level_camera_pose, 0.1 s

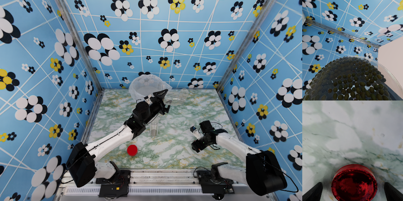R 328 864 311, -9 99 14, 85 0 53, 92. L 88 501 440, 70 -12 70, -35 -92 19, 74. Camera 881, 0 77 64, 100 0 0
R582716328491599514585500553092 L522625360570488570465408519074

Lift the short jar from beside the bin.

R581707335486596523585500553092 L527626360584499555483404524033
